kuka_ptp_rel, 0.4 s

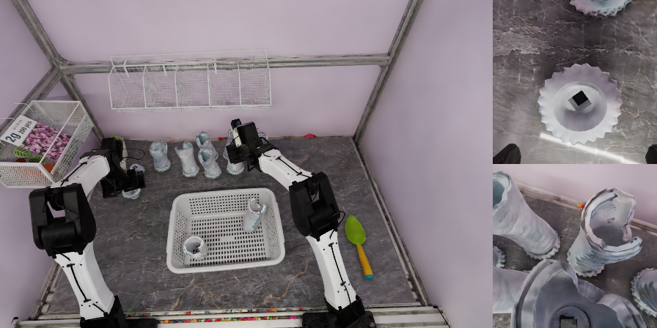R joints 26 134 112 -18 -1 3, 577 -27 131, 69 34 -64, 41 -91 -6, 56. L joints 8 118 91 -50 -3 -11, 444 371 73, 24 8 -97, 32 -95 0, 88. Camera -116 -50 876, 64 -1 -77, -3 -100 -1

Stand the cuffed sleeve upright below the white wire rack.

R: PTP_REL {A1 0.10, A2 0.57, A3 -1.67, A4 1.72, A5 0.25, A6 -0.08}
R: GRIP(15.4)
L: PTP_REL {A1 0.41, A2 2.95, A3 0.77, A4 2.27, A5 0.16, A6 -0.03}
L: GRIP(88.6)
